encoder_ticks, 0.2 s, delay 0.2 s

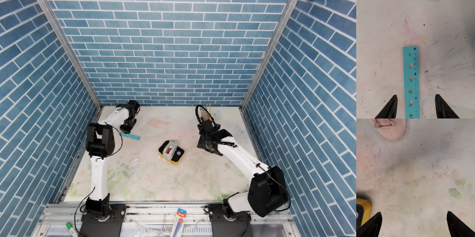R joints 24 80 62 -54 18 43, 296 -236 152, 39 -17 -90, -39 -92 1, 87. L joints -9 133 112 -62 -20 -81, 477 284 66, 15 32 -94, 95 -31 5, 49. Camera -135 -42 899, 65 -1 -76, -1 -100 1
2319,2961,2755,1435,2256,2538,87,1949,3558,3321,1337,1821,1123,49

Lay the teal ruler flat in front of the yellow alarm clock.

2319,2961,2755,1435,2256,2538,88,1953,3580,3326,1328,1801,1114,50
